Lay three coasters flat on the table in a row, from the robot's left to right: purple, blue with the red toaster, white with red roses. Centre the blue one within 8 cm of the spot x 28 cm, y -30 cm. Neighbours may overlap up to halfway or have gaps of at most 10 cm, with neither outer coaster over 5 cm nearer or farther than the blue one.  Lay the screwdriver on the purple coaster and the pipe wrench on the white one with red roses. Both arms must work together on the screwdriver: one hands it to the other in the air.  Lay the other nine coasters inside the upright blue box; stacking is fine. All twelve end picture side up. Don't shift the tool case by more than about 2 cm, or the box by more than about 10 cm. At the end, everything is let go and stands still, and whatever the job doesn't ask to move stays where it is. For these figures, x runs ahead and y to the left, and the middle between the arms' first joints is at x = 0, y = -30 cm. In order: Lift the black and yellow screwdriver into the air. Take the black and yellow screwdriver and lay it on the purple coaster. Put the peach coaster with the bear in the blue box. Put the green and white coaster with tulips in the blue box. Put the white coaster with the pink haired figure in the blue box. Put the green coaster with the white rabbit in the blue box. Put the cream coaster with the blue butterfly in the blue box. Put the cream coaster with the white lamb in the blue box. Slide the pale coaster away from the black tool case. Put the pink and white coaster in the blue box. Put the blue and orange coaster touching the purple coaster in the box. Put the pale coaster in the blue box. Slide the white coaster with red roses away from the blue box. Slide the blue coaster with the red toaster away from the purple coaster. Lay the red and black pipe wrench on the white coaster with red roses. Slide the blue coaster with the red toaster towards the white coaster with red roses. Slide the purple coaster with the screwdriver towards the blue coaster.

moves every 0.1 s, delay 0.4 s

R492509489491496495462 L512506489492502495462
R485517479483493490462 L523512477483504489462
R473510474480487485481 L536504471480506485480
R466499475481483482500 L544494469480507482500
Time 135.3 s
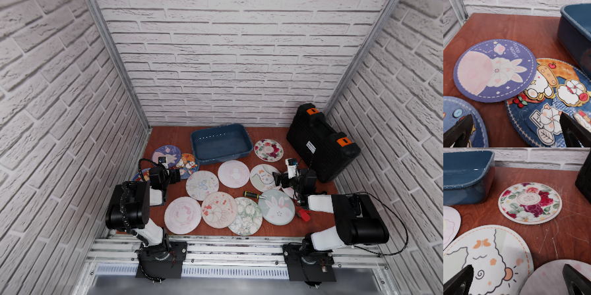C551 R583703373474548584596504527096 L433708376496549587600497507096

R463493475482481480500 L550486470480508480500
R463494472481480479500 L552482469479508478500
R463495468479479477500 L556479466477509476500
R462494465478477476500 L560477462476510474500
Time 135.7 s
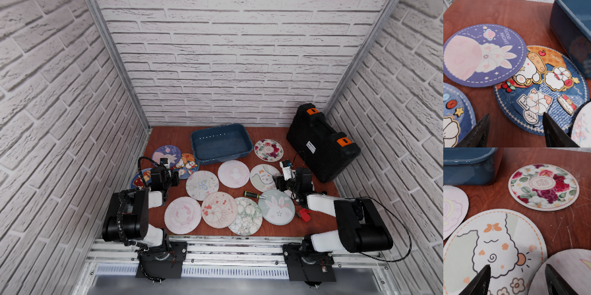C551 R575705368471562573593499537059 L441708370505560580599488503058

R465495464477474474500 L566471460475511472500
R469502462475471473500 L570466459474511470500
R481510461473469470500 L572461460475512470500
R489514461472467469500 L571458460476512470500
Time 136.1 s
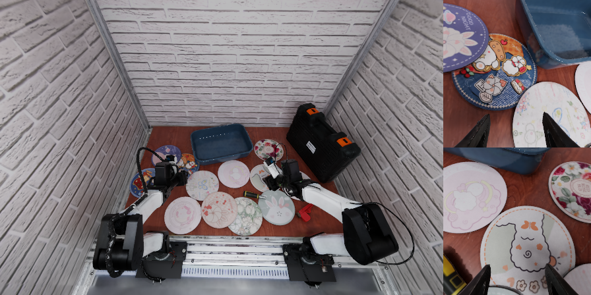C551 R559699362469577555580490559059 L457698363526568569594467496058

R493515464473467469500 L568457462477511471500
R494514467475467470500 L566456465478510472500
R490514470480473476500 L559460470482508478500
R486513473485478482500 L552466475485505483500
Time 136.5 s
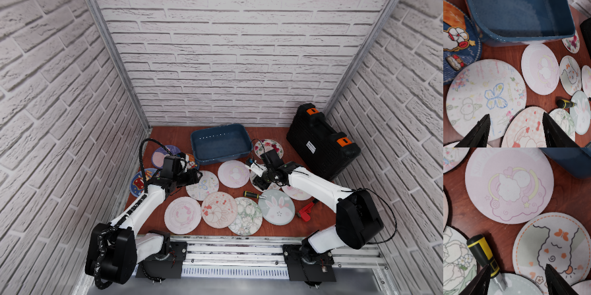C551 R546698356477593528555489583059 L480687354554569549581442493058

R489511476490486489500 L536477482490503490500
R492508481494492494500 L524483488494501494500
R498503487496497496500 L512487496497500497500
R501501492497499497500 L507489500
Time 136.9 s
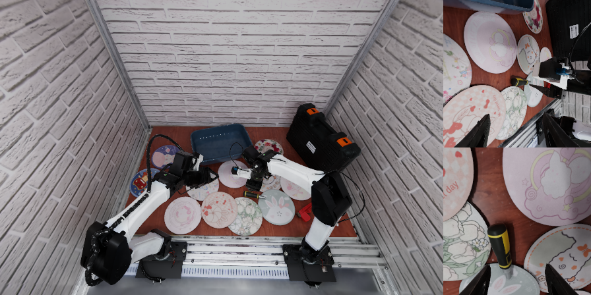C551 R539703351494600507527495596059 L499675344573561531565424496058

R503501493497499497500 L503490503
R504501494497499497500 L502492502
R503501494497499497500 L502492502
R503501494497499497500 L502492502
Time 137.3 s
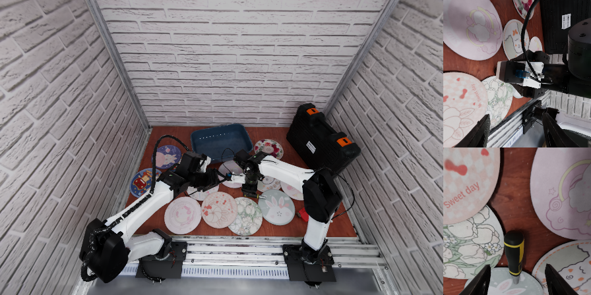C551 R536705348497600503521497598059 L504673341576560526562422500058

R503501495497499498500 L502494501
R501500496 L501498500
R500499498
hold
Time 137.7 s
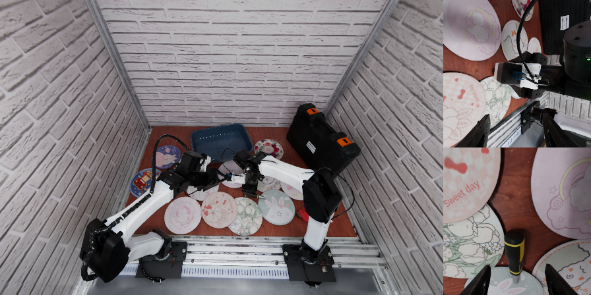C551 R537705347499600502520498598059 L505672341576559527562421500058

hold
hold
hold
R496509504502500502500
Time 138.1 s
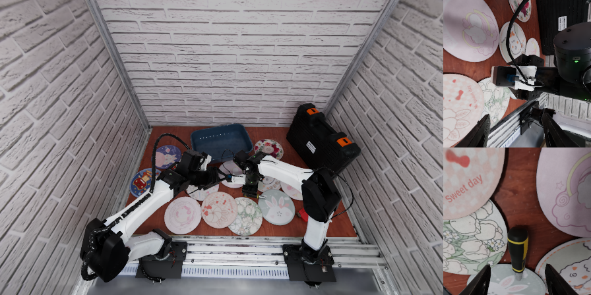C551 R537705346500600501520499598059 L505671341576559527562421500058

R492518508504499503500
R492533507503499503500
R495544504
R499540500500499500500
R501529498500499500500
R500514500
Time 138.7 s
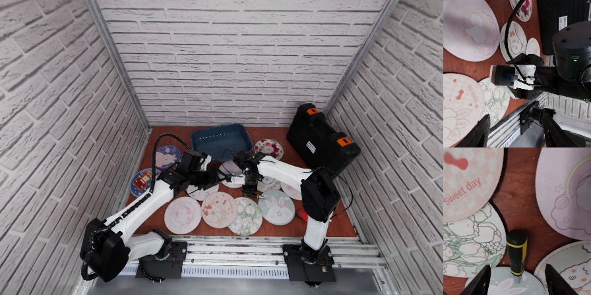C551 R536708347499600502519498598059 L505671341576559527562421500058

R500507499501500501500
R500505499500500501460
R501504498500500501460
R502504498500500500461
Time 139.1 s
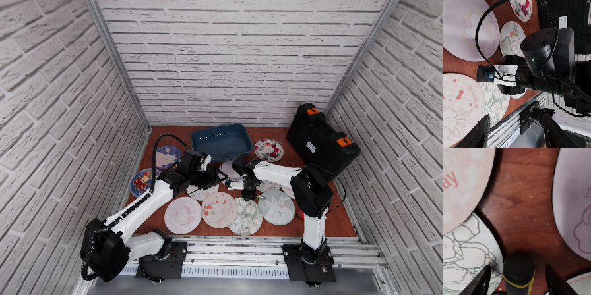C551 R537718346500600501518499598059 L505671341576559527562421500058

R502504498500500500472
R502504498500501500472
R502504498500501500472
R503504497
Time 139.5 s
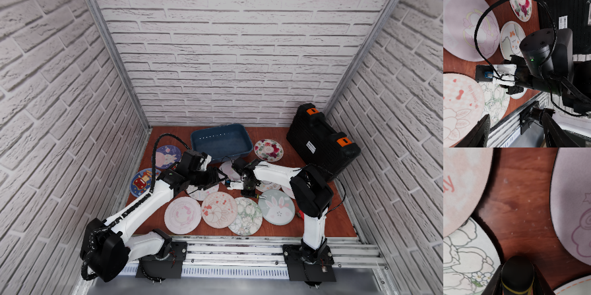C551 R536718347500600501518499598030 L505671341576559527562421500058

R503504497
R504504495498500499490
R505504494497500498490
R507494490495501498490
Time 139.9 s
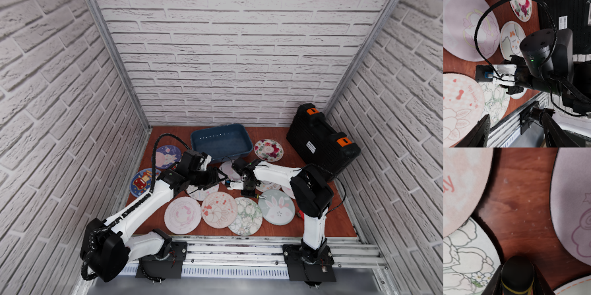C551 R536718347499600502518499598030 L505671341576559527562421500058

R507485487494501498490
R500468486490508503490
R492452488487514509490
R478443500485527519490
R470442507483537526490
R471446511480543528490
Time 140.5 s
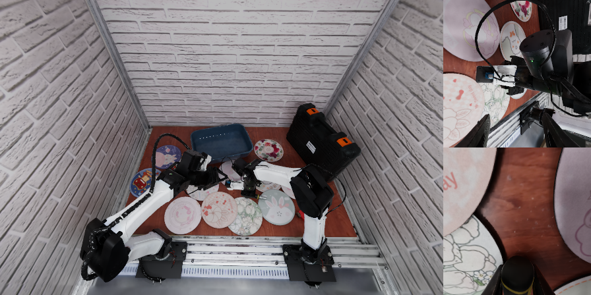C551 R537718344501600497519503598030 L505671341576559527562421500058

R470448512478545529490
R468447514478545529490
R467444517479545530490
R466441522481545531490
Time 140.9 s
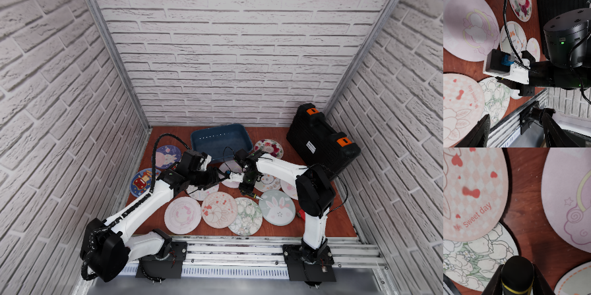C551 R530706346479597486542522588030 L505671341576559527562421500058

R466438526483546533490
R470441523482544532490
R474445521481543530490
R481456516484535523490
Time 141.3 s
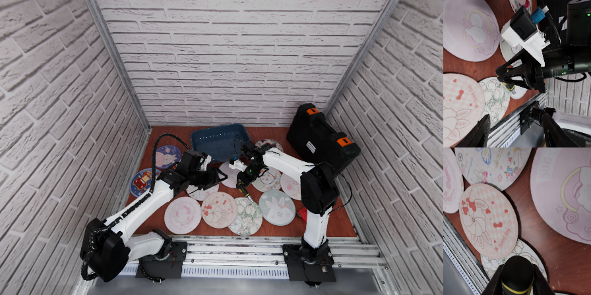C551 R523697350451585482567550555030 L505671341576559527562421500058

R488464511488527517490
R492470509494517512490
R494473509499510510490
R494475509502505508490
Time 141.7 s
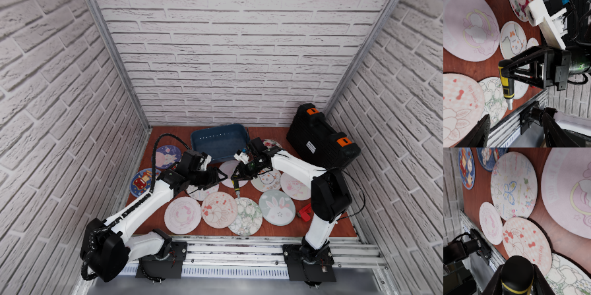C551 R517688353429570493569571513030 L505671341576559527562421500058

R495476507503503507490
R496477506504501507490
R496477506505501507490
R497479505505500506490
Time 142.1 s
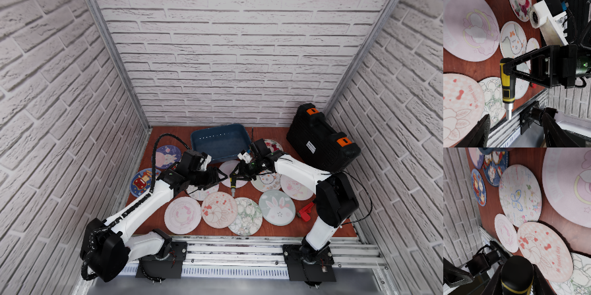C551 R516686354425566498566575498030 L505671341576559527562421500058

R498484505504500504490
R499492504
R500497504
R500498503
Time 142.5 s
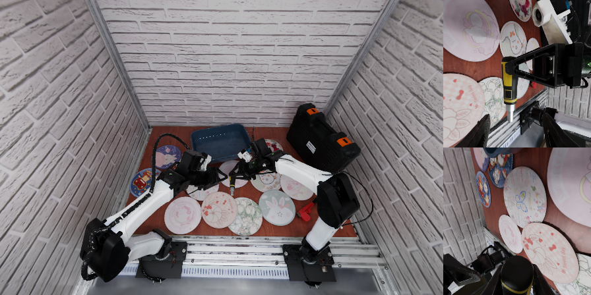C551 R515683354422563500563578499030 L505671341576559527562421500058

R500498503
R500499502
hold
hold
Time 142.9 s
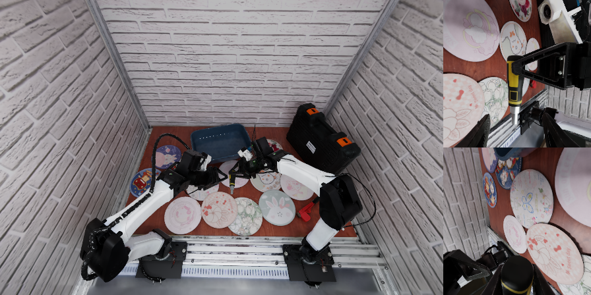C551 R515681355421562500562579500030 L505671341576559527562421500058

R500502500
R500502500
R500502500 L506500505502499499500
R500503499 L512501511504498498500
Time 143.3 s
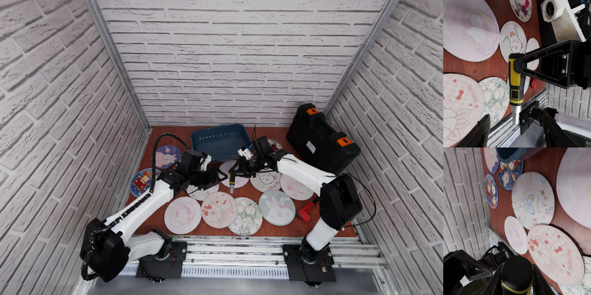C551 R515680356421561501561579500030 L505671341576559527562421500058

R500503499 L523510515504498497500
R500503499 L530519516503497498500
R500503499 L531527512500498499500
R500503499 L527532508498498500500
R500503499 L516528505497497501500
R500503499 L509522502496498501500
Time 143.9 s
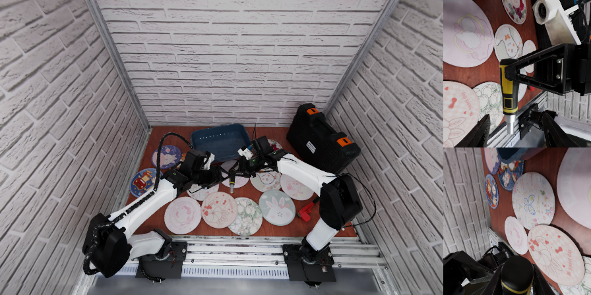C551 R515680356421561501561579500030 L512672344577556529560420496058

R500503499 L502515500497498501500
R500503499 L499513498497498501500
R500503499 L498511498497498501460
R501503500 L498511499497498501460
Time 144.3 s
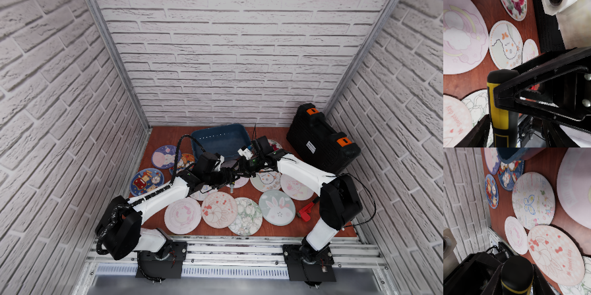C551 R515680356421561501561579500030 L520679346577557527560420496058

R501503500 L498510498497499501461
R501503500 L501504497499501499475
R500503500 L501504497499501499475
R500503500 L501504497499501499475
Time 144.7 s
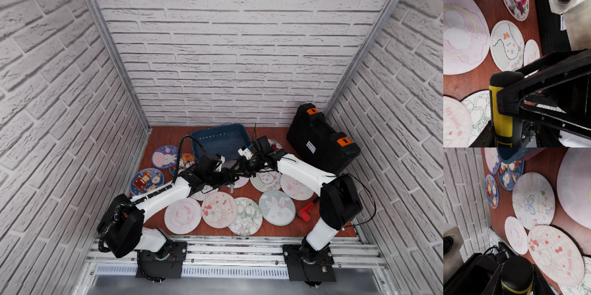C551 R515680356421561501561579500030 L519681346576559528562421499026

R500502500 L501503497
L501502497
L501502497
L500502497
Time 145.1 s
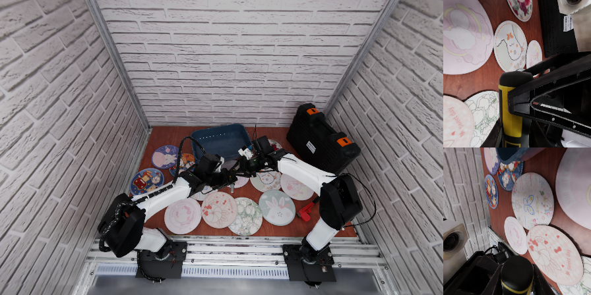C551 R515680356421562501562579500030 L519682346576559528561421499025

L500502497
L500501497
L500501498
L500501498
L500501498
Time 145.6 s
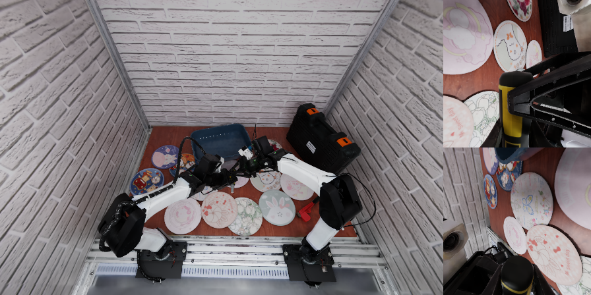C551 R515680356421562501562579500030 L519682346576558528561421499025

L500501498
L500501498
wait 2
R499499501501501500530
R500499502501501500530
R500499501501500500525
L497500505501498501490
R501502497 L497500507502497502490
R501502497 L497500507502497502490
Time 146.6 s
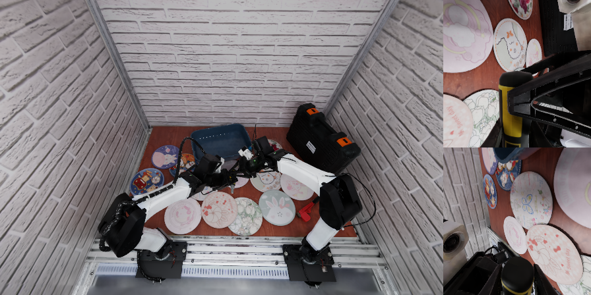C551 R515680356421561502561579500058 L520682344578558525560420499025

R502502496 L497500507502497501490
R502503495498499499500 L498499506502497501490
R509499491496498498500 L499498505
R517495488495498498500 L500498503
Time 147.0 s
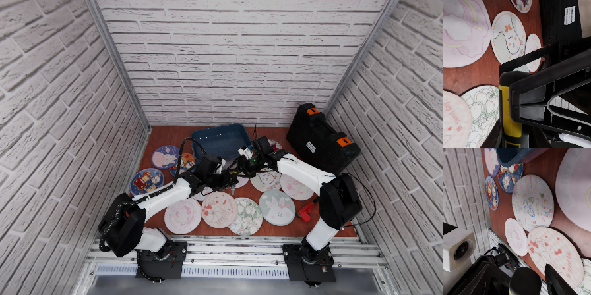C551 R515680357421561502561579500058 L520683344577559524560420499025

R530484492497499498500 L499499502
R541471497500500498500 L499501499500500501490
R539475506508502491469 L487507502497499505490
R531485511514503485469 L475512506495498509490
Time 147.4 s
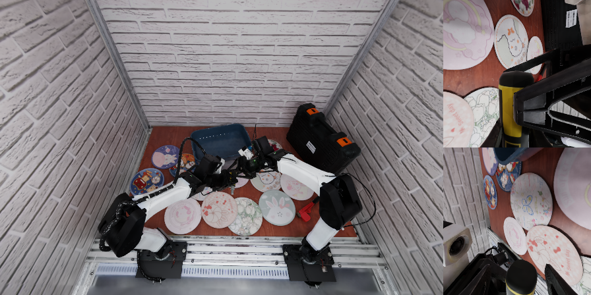C551 R516682355423563500563577498058 L519683345576559526562421500025

R529503511520503472484 L452517518493494515490
R533515510524504461500 L436518529493491519490
R535514511527504456500 L426517536493489522490
R537509513530505455500 L423519536493489523490
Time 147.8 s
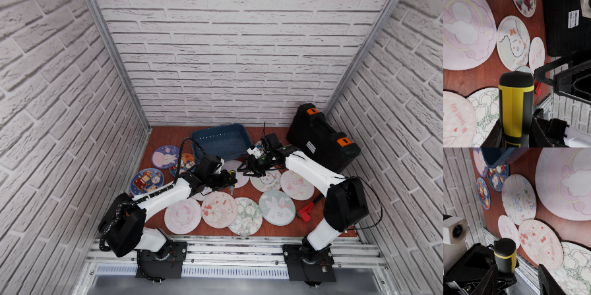C551 R527678357428569504569573498028 L516685346573563526565424502025

R535507512529505457500 L423520535492489524490
R533510509527505459500 L422520534492489524490
R528515505521503468500 L422519534492489524490
R523517503516501477500 L421518534492489524490
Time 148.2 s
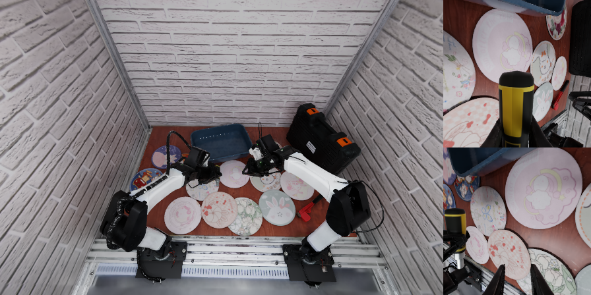C551 R533684358458588522591541510028 L495689360556576532576437516025

R519513504510501488500 L421517533491488524490
R514507504506500496500 L420517533491488524490
R508498504505500499500 L420516531490488524490
R505493505504501501500 L420516530489487524490
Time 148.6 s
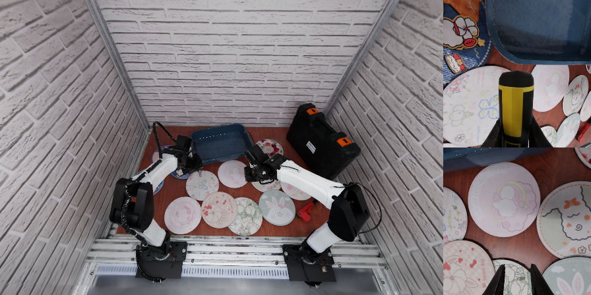C551 R540692356489592538599505516028 L470695375532588534585457532025

R503490505504501501500 L423515532490487523490
R503491505504501501500 L425515534492487521490
R503491505504501501500 L441521528494489516490
R503491505504501501500 L456527522496492511490
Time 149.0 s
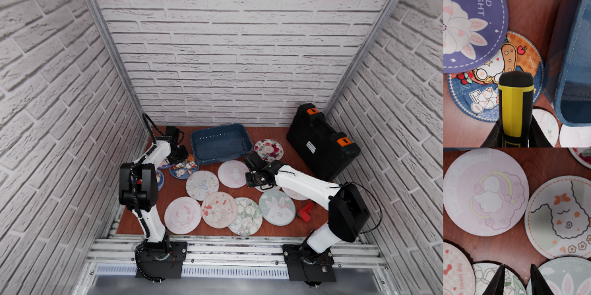C551 R542696355493592539598500517028 L446700389506595531586479546025

R504491504504501500500 L478532508496496506490
R504493504503501500500 L491533502498498502490
R503496503 L498525498498499501490
R503500502 L499520493497499501490
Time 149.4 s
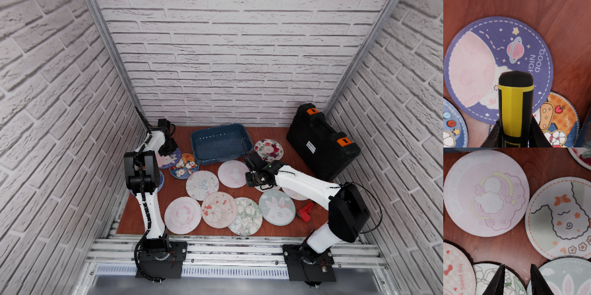C551 R542695355493591540598500517028 L426707402487595528582495557025

L500515492496499501532
L499512491495499500531
L499511490495499500526
L499511488494499500500
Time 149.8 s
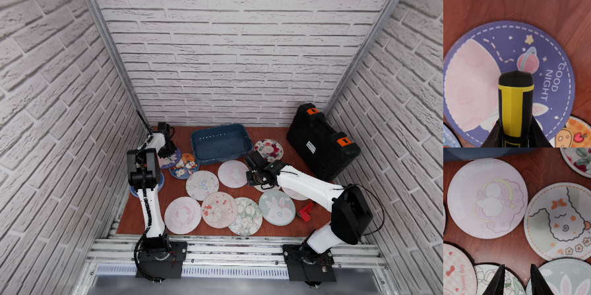C551 R543693356493590542599500517028 L424714404485595527582496558025

L501505484493499500500
L503499480492499500500
L505485476492499500500
L506469475493499500500
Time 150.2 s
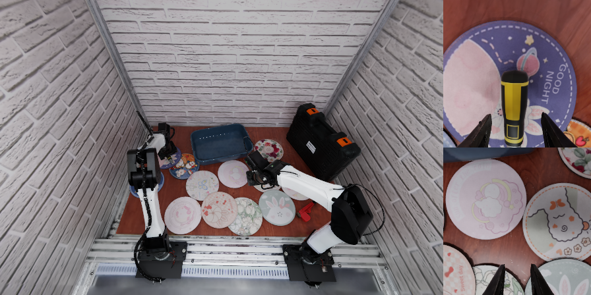C551 R543693356493590542599500517028 L424714404485595528582496558055

L505460481497498501500
L505452490502498501500
L504462494
L503476494
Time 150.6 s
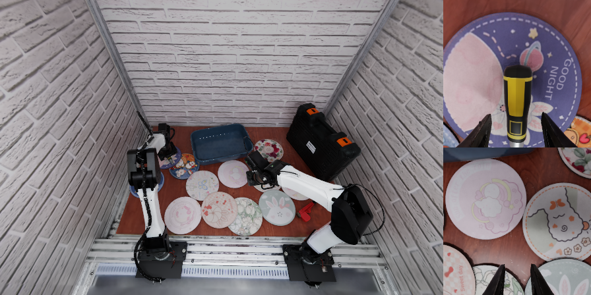C551 R543693356493590542599500517028 L425714401486596522582499558055

L502488491
L501492491497498500500
L501492492
L501491493
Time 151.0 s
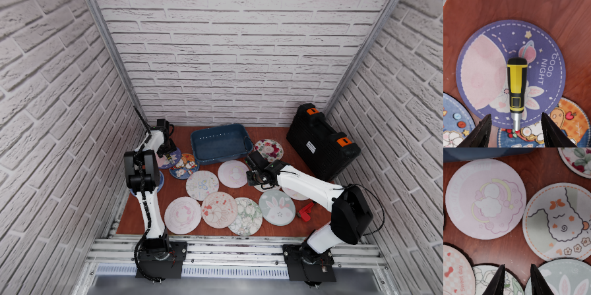C551 R543693356493590542599500517028 L426704400485595526582497557055

L501492495
L501493496
L501494498
L500494500
